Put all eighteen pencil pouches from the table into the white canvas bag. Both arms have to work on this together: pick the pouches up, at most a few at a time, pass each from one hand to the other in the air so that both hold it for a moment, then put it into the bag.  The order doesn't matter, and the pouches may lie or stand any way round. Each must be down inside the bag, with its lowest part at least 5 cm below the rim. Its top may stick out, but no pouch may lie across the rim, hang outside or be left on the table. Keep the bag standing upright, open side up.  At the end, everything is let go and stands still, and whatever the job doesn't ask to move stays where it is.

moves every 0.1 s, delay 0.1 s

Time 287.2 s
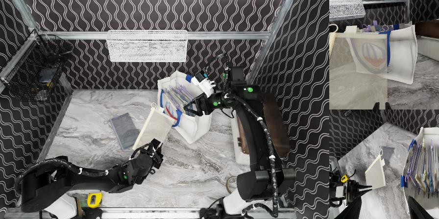C551 R522638368425558532558535573069 L493685350546522586586514451010

R494484467494494508500 L518458494516509488491
R496487474496496506500 L516458494515509488491
R497489481498497505500 L515460493514508488491
R498490485499498504500 L513461494513507488491
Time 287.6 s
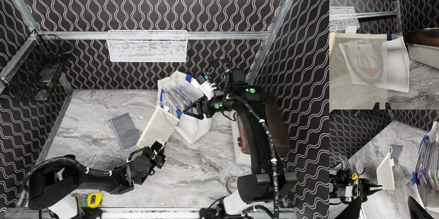C551 R520636362421555526553542573069 L497681350553512584582518446010

R499492487499498503500 L512463494512507489491
R499493488499498503500 L511464493512507489491
R499493489499498503500 L511464493512507489492
R499493491 L509466494510506490491
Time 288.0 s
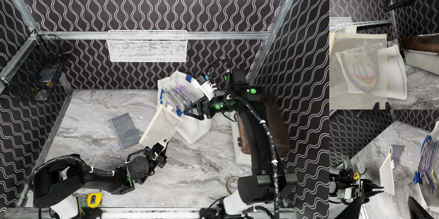C551 R520636361420554525552543574069 L500679349557505582580520443010

R499494493 L506468495508504490491
R500496496 L504469496507503490491
R500498499 L503471497506502490491
L503473497505502491492
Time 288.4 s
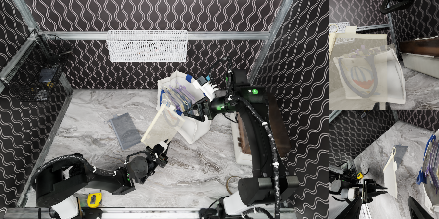C551 R520634358418553523550545574069 L501677349560501580578521442010

L502474497505502491491
L502476497504502492491
L501480498503501493491
L501485498502501495492
